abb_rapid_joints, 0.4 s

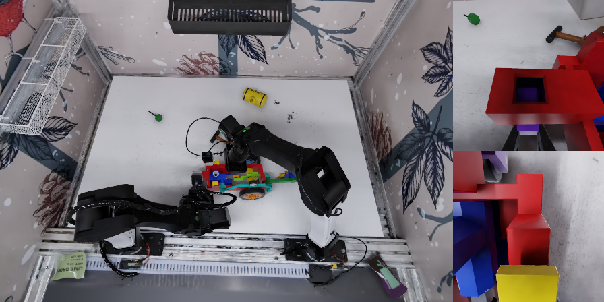R joints 43 110 80 -50 -12 -52, 266 -9 57, -2 29 -96, 99 10 1, 12. L joints -77 94 35 -21 -60 -74, 197 97 47, 88 10 -47, 8 -100 -6, 17. Camera -100 -22 908, 45 3 -89, 4 -100 -1
T_ROB_R: MoveAbsJ [42.9,110.2,80.5,-50.4,-12.2,-52.4], vmax, fine, tool0;
T_ROB_R: g_MoveTo 11.9;
T_ROB_L: MoveAbsJ [-77.4,93.6,35.2,-20.8,-60.0,-74.0], vmax, fine, tool0;
T_ROB_L: g_MoveTo 17.2;

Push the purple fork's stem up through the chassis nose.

T_ROB_R: MoveAbsJ [43.6,113.3,82.8,-51.6,-10.5,-52.0], vmax, fine, tool0;
T_ROB_R: g_MoveTo 0.0;
T_ROB_L: MoveAbsJ [-76.5,92.8,31.7,-14.6,-58.8,-73.8], vmax, fine, tool0;
T_ROB_L: g_MoveTo 0.0;
